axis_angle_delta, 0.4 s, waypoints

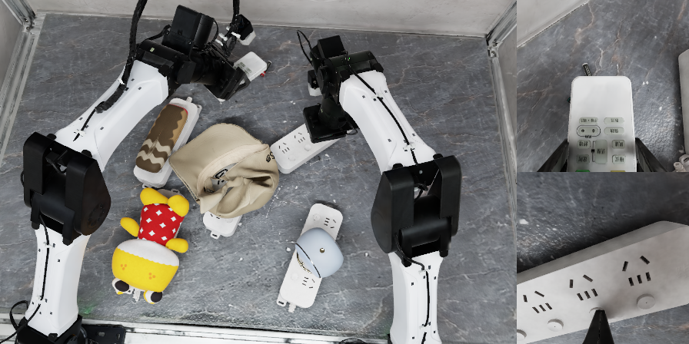R 444 -164 46, 2 1 -100, 31 -95 0, 0. L 546 34 100, 41 -48 -77, -70 -71 7, 54. Camera 60 -44 841, 34 2 -94, 6 -100 0

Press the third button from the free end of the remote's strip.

right position: 0.0 0.0 0.0; rotation: 0.32 -0.70 -0.64 0.2
left position: 0.0 0.0 0.0; rotation: -0.73 0.25 -0.64 0.1; gripper: 4.8
